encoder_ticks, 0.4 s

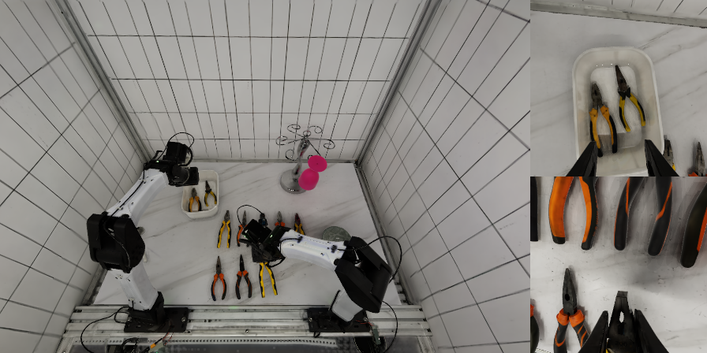R joints 53 92 56 -40 4 46, 204 -48 62, 22 17 -96, 15 -98 -13, 24. L joints -9 106 96 -48 -2 -13, 470 244 187, 53 -4 -85, 5 -100 8, 41. Camera -116 -55 899, 65 0 -76, 0 -100 0
2657,3096,2690,1594,2099,2569,24,1950,3257,3137,1504,2020,1905,41

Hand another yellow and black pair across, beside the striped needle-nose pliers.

2661,3138,2652,1648,2079,2576,0,1956,3295,3146,1451,1993,1910,42
